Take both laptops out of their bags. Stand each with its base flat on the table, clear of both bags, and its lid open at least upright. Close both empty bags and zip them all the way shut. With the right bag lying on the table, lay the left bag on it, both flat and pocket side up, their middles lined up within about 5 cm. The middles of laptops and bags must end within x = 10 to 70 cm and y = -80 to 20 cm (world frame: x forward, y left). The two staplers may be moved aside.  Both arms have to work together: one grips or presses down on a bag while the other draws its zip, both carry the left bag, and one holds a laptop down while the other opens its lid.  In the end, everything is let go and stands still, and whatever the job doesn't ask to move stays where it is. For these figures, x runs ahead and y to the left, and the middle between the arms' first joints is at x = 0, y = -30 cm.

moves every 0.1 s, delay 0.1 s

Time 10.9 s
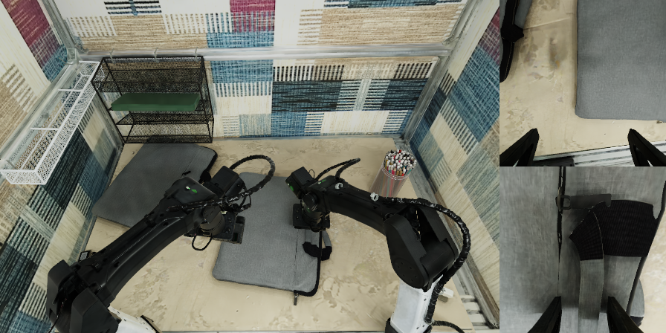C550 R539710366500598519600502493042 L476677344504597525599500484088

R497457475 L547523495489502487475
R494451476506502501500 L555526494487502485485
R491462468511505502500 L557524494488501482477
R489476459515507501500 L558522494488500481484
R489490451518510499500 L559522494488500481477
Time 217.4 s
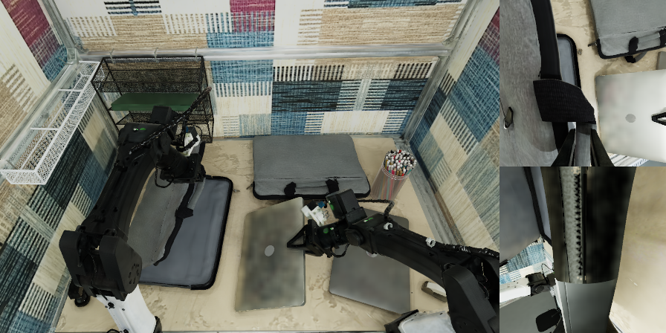C550 R522693341419559503559581494015 L462662376535590526593470478015

R496470495502498509490 L499499502
R494472498503497510490 L499499502
R492475501504497510490 L499499502
R491476503505497510490 L499499502
R490478504506496510490 L500499502
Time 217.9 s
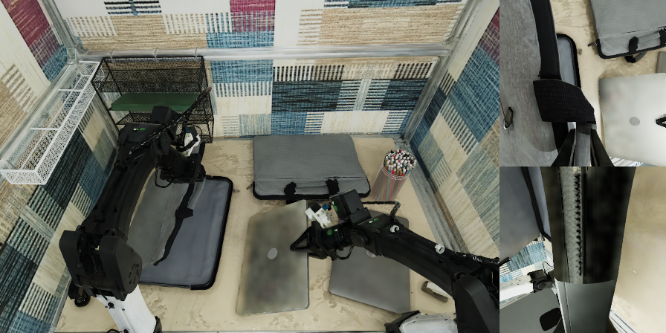C550 R524691338420559502559580489015 L462662376535590526593470478015

R490479505507496509490
R491481507508496508490 L500499502
R493483508509497507490 L499499502
R494486510509498505490
R495488510508499504490
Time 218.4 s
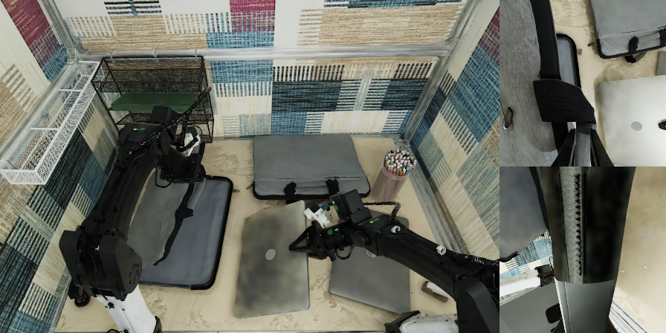C550 R523689337416555499555583490015 L462662376535590526593470478015

R497492508507500502490
R498496505504500501490
R500500502
R501502501
R501502501
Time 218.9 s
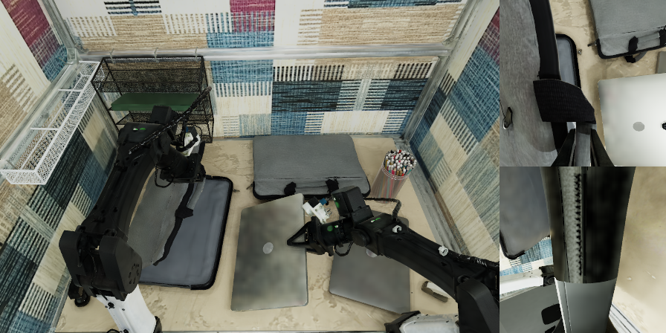C550 R521686339415552502552585496015 L462662376535590526593470478015

R501502500
R500502500
R500502500
R500502500
R500502500
R500502500
R500502500
R502510501 L509512500499500503490
R504517501 L517525499498501506490
R505525501 L524536498497502509490
R507532500 L525544497496502510490
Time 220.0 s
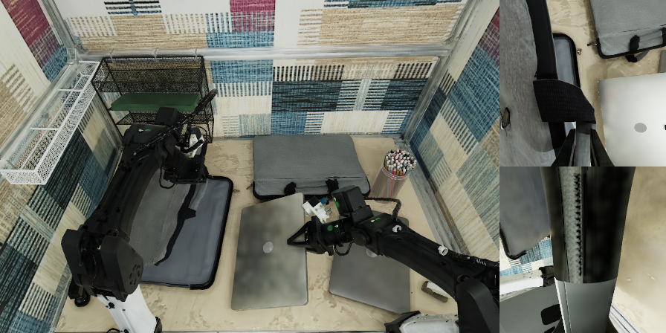C550 R522686341414552504551586497015 L466665376532591525593475475015

R506532497 L523546496496500510490
R504527495 L521549496495499510490
R502520496 L518553497495497511490
R502517496 L515557498495495513490
R502516496 L508548498495495510490
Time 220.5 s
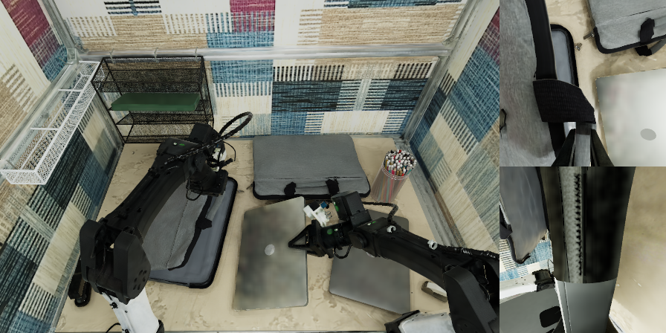C550 R522693342415552504552585497015 L476678375521594525595486471015

R505521494498499493528 L505550498495494511490
R508525493497499487528 L504552498496493512490
R508525493497500486522 L502546497496493511490
R511535495496502479521 L500546498496492511490
R513545495495503472520 L495545499496490511490
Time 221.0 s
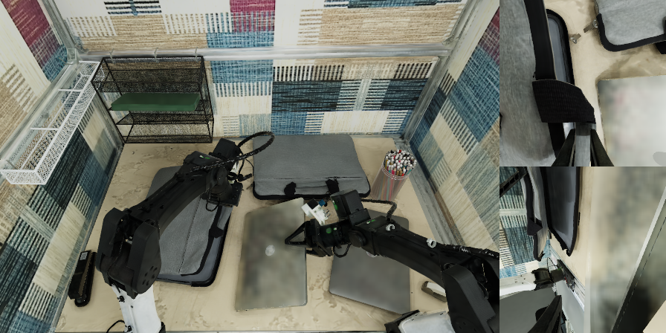C550 R522692342415553503553585501052 L481691376512596526596495473015

R514551494494504469521 L493548500496488512490
R516555492494504469511 L492550500495487513490
R519555489493504471510 L489546500495485512490
R520553487493503474500 L485542500495483511490
R521548486493502476506 L483536499495483510490
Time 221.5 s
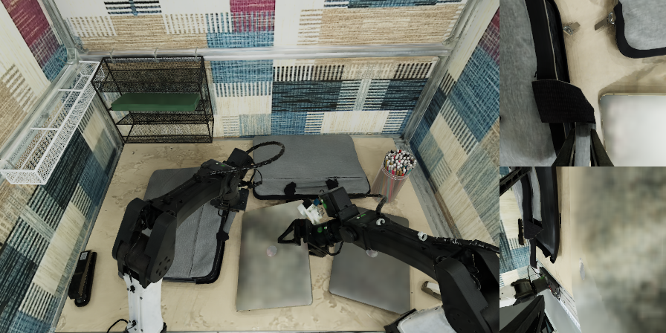C550 R521699344427568506568573500077 L481703379500596527598505483015

R521544486493502478500 L483533498495484509490
R525540486493501478500 L485530496495487509490
R529538485493501478500 L487528495495489508490
R533536485493502477500 L489523494495492507490
R537536485494502477500 L490518492495493506490
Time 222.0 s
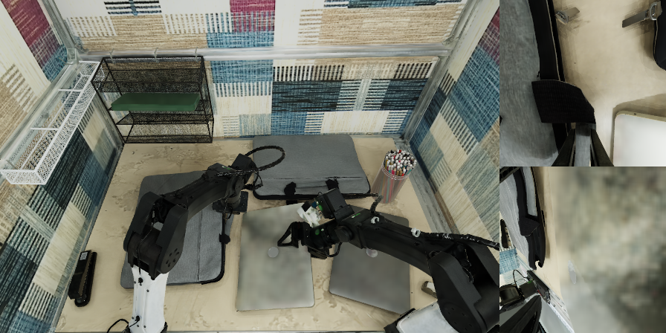C550 R523702344432573505574568500080 L479710381492596526599510493015

R540535486493503476500 L491514491495495505514
R541534485493503476500 L492513491496495505509
R543532485493503476500 L492513491495495505507
R543531486494503476500 L492513491495496505500
R538529486494502478500 L493512491495497504500
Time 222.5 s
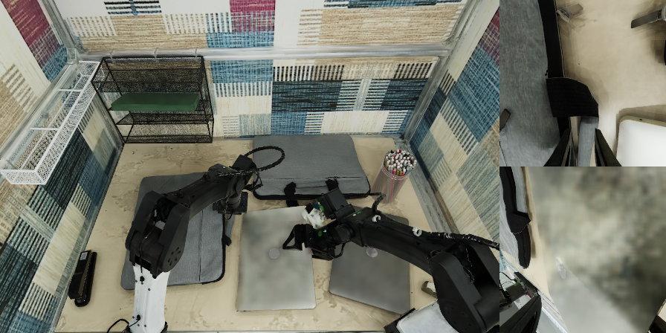C550 R528705343440580504580560500081 L478711381489596525599512497024

R532526486494502481500 L495509492496499503500
R530508486494502479486 L498496493498500502500
R529491486494502476486 L500486494
R528478487494502474478 L501477494
R527475488495503473485 L503470496
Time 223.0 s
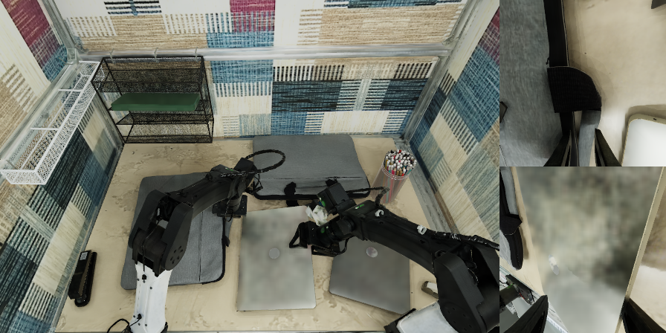C550 R530698345447584505584554499061 L477712378485597520599515498024

R523490491497498476489 L502468499
R520506495499494478500 L501467500
R520521497500490479495 L499467500
R519532497499488478500 L499466500
R515537502500485478500 L496467498502500498500
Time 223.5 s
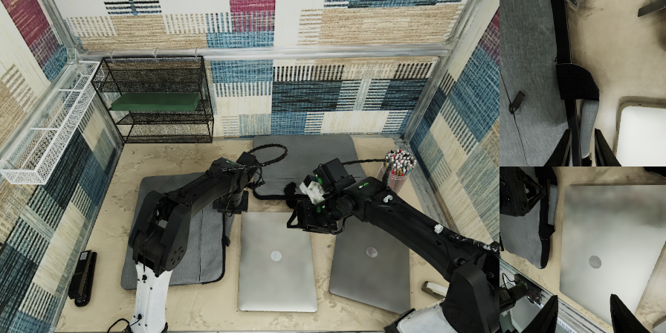C550 R526682351446583512584553513048 L478706379485597519599516497024

R512537507501484479500 L493469496502499497500
R509537510503483481495 L491470494502499497505
R507537511504483482495 L490471493502499496505
R505537512505482483495 L487478488501498495511
R503536514505482484500 L483485482500497495508
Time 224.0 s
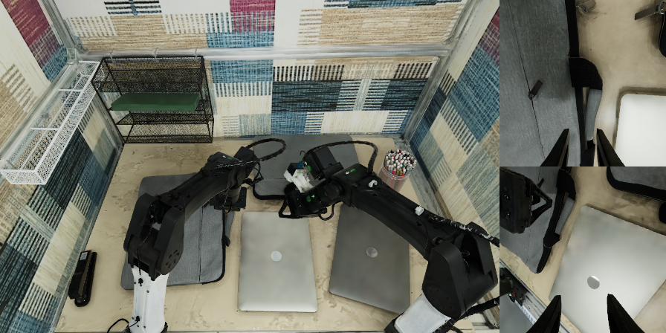C550 R519681362444582514578546541042 L476699377485597520599515499032

R501536515505482484500 L481492476498497494512
R501537514505482485500 L482496475497497493508
R500540514505482485500 L484496476498497493512
R500543513504482485500 L485496477499497492508
R500545514504483485494 L486496478500497492512
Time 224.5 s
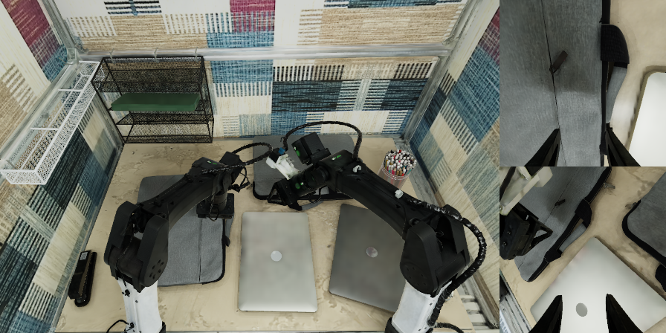C550 R510678374439577516564536568041 L467699367486598513599514502051

R499546515504483485494 L487497478500497491508
R499549514503485485500 L487498479500497491512
R499551514501487486500 L487498478500497491508
R499554512500489486500 L487499478500498492512
R498555512499490486500 L487499478500498492508
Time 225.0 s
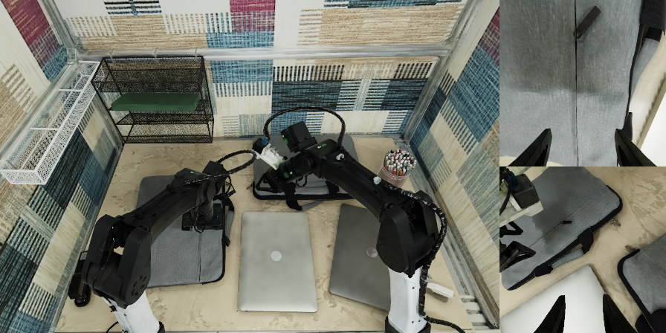C550 R501678385433573516546524585035 L459700358490599509599509508069

R495558515499490486500 L485500476499498492519
R492561517500490487500 L483501474499498491515
R489566518500490487500 L482501471498498491508
R498566507496494485500 L490499479499500492500
R496566507496494485500 L498498489501502494500
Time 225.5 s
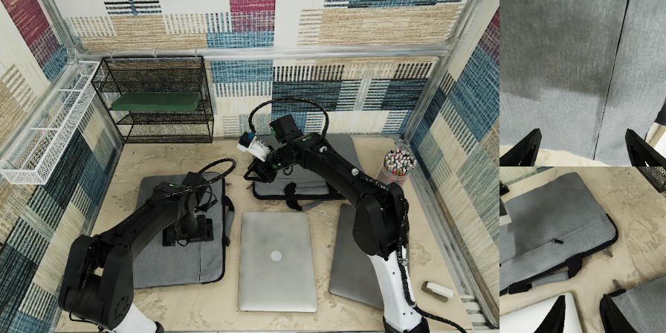C550 R491681397428567516532512594035 L451701348495600505599504515087

R493566508496493486500 L503498495501503495500
R489567512497492487500 L503499496501503496500
R496572503494494485500 L504498497501502496500
R507574492489498482500 L504498497501502496500
R514569484486501481500 L503498497501502496500
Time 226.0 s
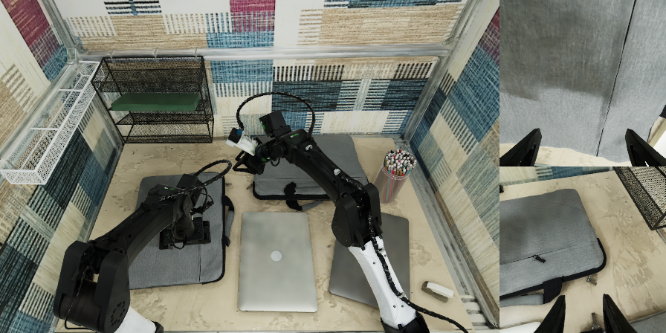C550 R483683406423562516520500598035 L451701347497600505599502514087

R509565491489501484500 L502499498501502498500
R504566497492501486500
R501569500493501487500
R504572497491502485500
R507569494490503484500
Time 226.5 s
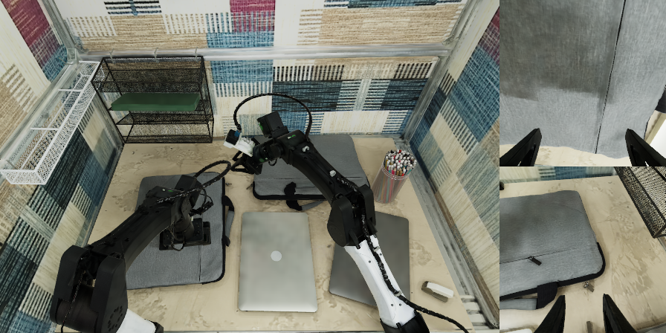C550 R480684408421559515516496599035 L452701347499600506599500512087

R507565496491504485500
R506564497492504486500
R505565499493504486500
R505568499492503486500
R505569499492503486500
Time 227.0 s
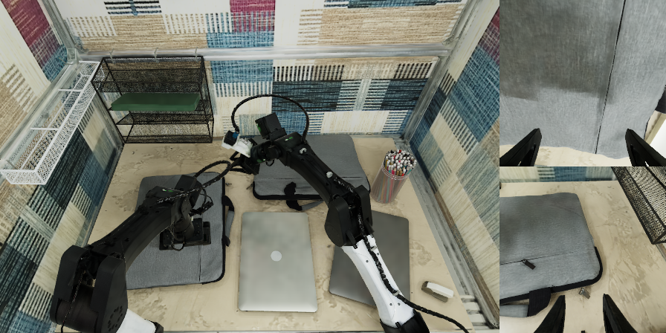C550 R478685409419557517515492599035 L452701347499600506599500512087

R504569499492504486500
R505568499491504486500
R506567497490505485500
R508566495489505485500
R511567493488505484500
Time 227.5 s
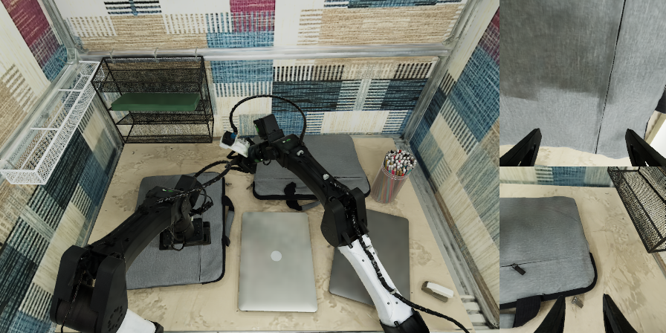C550 R476685412418554518514488598035 L452701347499600506599500512087

R512567493488505484500
R512568492487505483500
R512568492487506483500
R512565493488506484500
R513552494490506486500
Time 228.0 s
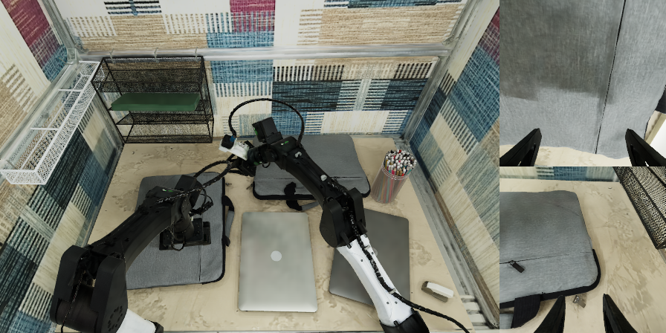C550 R476695410421559515513493599035 L452701347499600506599500512087

R511530498494505490500
R509510502498504494500
R505498503501503497500
R502494503
R501492503
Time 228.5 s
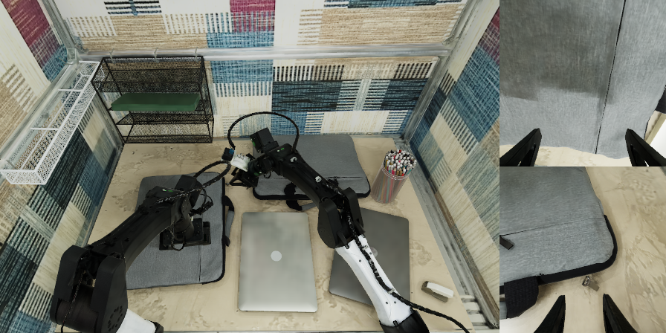C550 R479704409427567514517498599035 L452701347499600506599500512087

R500492501
R499491501
R499492501
R499491501
R499491501
R499491501
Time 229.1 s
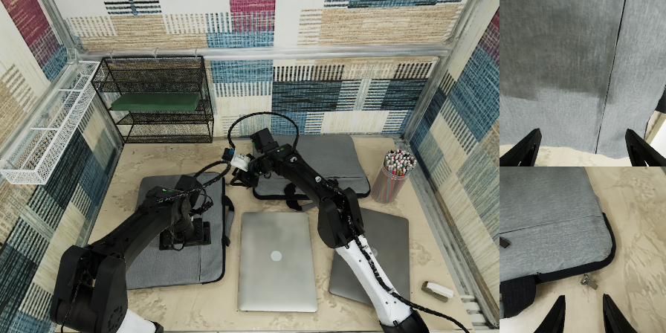C550 R479705409428568514517497598035 L452701347499600506599500512087

R499491501
R499490501
R499492501
R499494500
R500497500
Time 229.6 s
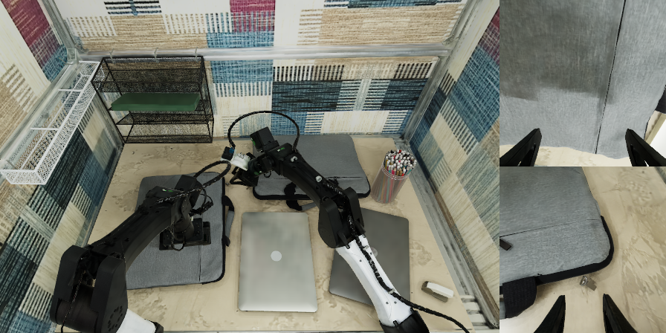C550 R479703409427567515517496598035 L452701347499600506599500512087

hold
hold
hold
hold
R497510505504498501493 L499509508500503499500
R495517511508497502493 L499516514501506499500
